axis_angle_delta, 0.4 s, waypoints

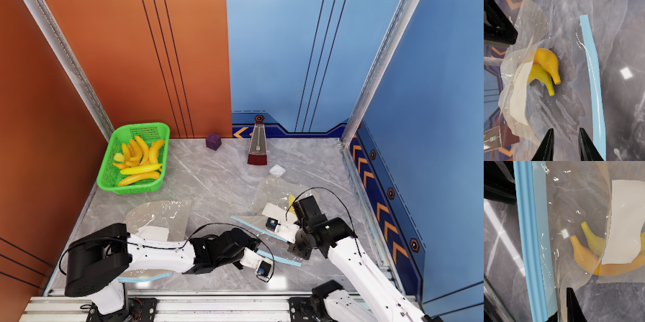R 177 -223 116, 29 19 -94, 89 -40 20, 7. L 180 -107 78, 41 -66 -63, -60 32 -73, 25. Camera -132 -63 880, 65 0 -76, 0 -100 0

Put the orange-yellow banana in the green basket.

right position: 0.0 0.0 0.0; rotation: -0.33 -0.83 0.45 0.1; gripper: 0.0
left position: 2.0 -3.6 -2.0; rotation: -0.77 -0.64 0.00 10.1; gripper: 2.5
